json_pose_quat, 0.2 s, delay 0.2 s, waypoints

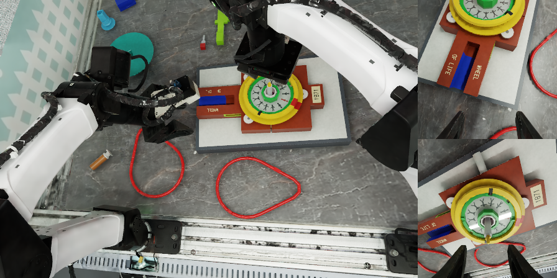R 315 16 147, 1 -1 -100, -35 -94 1, 48. L 247 199 102, 19 -56 -81, -95 -32 0, 56. Camera -1 3 712, 31 21 -93, 7 -98 -20
{"right": {"position": [0.315, 0.016, 0.147], "rotation": [0.004, 0.984, -0.180, 0.005], "gripper": 0.048}, "left": {"position": [0.247, 0.199, 0.102], "rotation": [0.180, 0.771, -0.556, 0.253], "gripper": 0.056}}

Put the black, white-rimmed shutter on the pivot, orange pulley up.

{"right": {"position": [0.312, 0.015, 0.148], "rotation": [0.006, 0.986, -0.169, 0.002]}, "left": {"position": [0.251, 0.227, 0.112], "rotation": [0.226, 0.750, -0.497, 0.373], "gripper": 0.059}}
